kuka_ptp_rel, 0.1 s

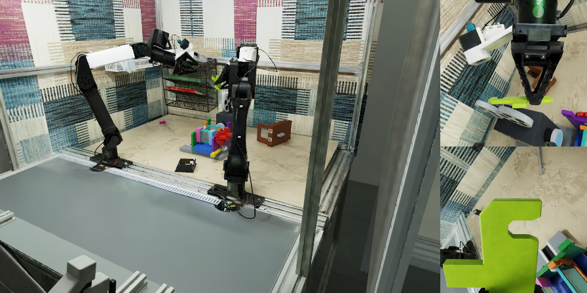R joints 20 109 122 -70 -50 -2, 368 -42 315, 6 84 -54, 61 -46 -65, 32. L joints -34 72 84 -30 17 42, 304 47 395, 58 -75 -31, -76 -36 -55, 41. Camera -864 -705 576, 82 44 -37, 47 -88 0

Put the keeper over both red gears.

R: PTP_REL {A1 0.26, A2 -0.43, A3 -0.59, A4 0.51, A5 -0.15, A6 0.47}
R: GRIP(17.3)
L: GRIP(40.2)
